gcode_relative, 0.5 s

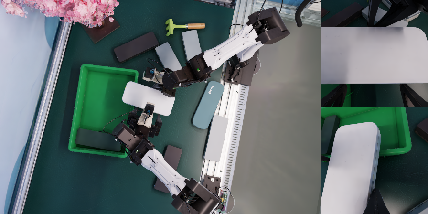R 315 -100 105, 64 24 -73, 7 -97 -25, 0. L 324 9 95, -1 -75 -67, -99 8 -8, 86. Camera 250 88 1191, 3 -10 -99, -98 -22 0

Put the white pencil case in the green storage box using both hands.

T1 G91 G1 X60.8 Y15.3 Z-12.1 A-2.2 B2.5 C5.4 S0.0
T2 G91 G1 X64.5 Y23.5 Z-0.6 A-0.2 B-0.3 C5.2 S85.6
